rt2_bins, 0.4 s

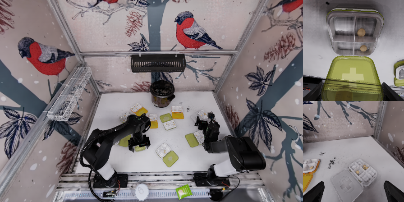R 367 -336 107, 95 -18 -23, -19 -98 -1, 91. L 168 129 68, -28 -6 -96, 23 -97 -1, 84. Camera -118 50 887, 65 0 -76, -1 -100 -1

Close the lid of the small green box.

0 128 128 128 128 128 128 0 114 125 134 128 125 122 18
